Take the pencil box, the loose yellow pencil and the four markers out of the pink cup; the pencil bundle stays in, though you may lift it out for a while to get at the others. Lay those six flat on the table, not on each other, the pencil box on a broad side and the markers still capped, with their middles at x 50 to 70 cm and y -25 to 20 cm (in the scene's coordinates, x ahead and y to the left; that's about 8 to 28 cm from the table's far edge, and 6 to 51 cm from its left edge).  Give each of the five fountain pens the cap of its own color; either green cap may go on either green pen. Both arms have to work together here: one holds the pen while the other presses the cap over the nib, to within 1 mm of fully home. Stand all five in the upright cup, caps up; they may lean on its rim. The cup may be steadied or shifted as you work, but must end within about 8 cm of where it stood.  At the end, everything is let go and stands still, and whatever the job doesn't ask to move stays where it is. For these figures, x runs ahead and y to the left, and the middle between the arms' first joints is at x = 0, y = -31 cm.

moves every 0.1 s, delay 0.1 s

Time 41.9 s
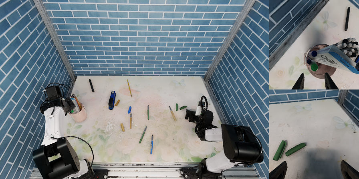C550 R603707374511546588599501487091 L401679361479583551578483560035

hold
L500504502495501497500
L499507504491502495500
L500513506491502494500
L503518503492502495500
L505518499493502496500
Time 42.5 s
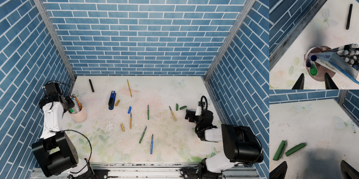C550 R603707374511546588599501487091 L400681363483587546578484560035

L504514500496501498500
L503512502
L503511503
L502514503
L502516503
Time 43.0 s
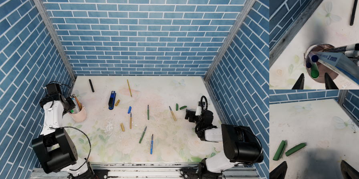C550 R603707374511546588599501487091 L400684363485589543578484560035

L502516502
L502513502
L502510502
L502508502
L503509501
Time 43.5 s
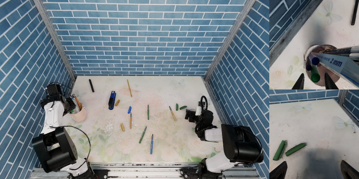C550 R603707374511546588599501487091 L400686363485589543578484560035

L503508501
L503505501
L501501501
hold
hold
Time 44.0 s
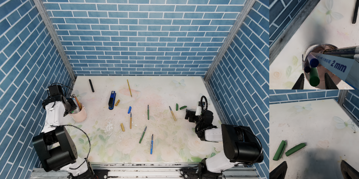C550 R603707374511546588599501487091 L401688364485589542579485559035

hold
L500500500500500499476
L500500500500500499476
L500500500500500500488
L500500500500500500494
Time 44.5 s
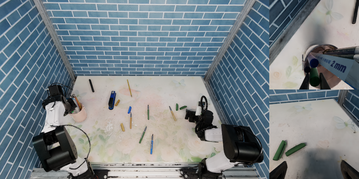C550 R603707374511546588599501487091 L401688364485589543579484560017

L500500499500500500494
L500500500500500500494
L500500500500500500504
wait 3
L498488496498500499500
L497477492497500498500
L496464493497500498500
L494456494
L494456492
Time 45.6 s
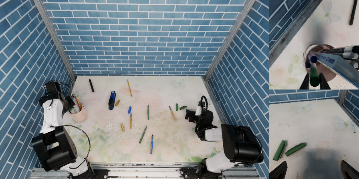C550 R603707374511546588599501487091 L400681364486590542578484560017

L495458489496501499500
L497457487495501498500
L498454487495502498500
L499452490496502499500
L500453491497502499500
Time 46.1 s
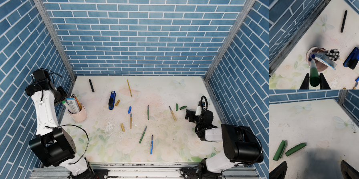C550 R603707374511546588599501487091 L396661364485589543578483561017

L502463492497502499500
L502474492497502499500
L503489490496502499500
L503498491496501499500
L502501492497501499500
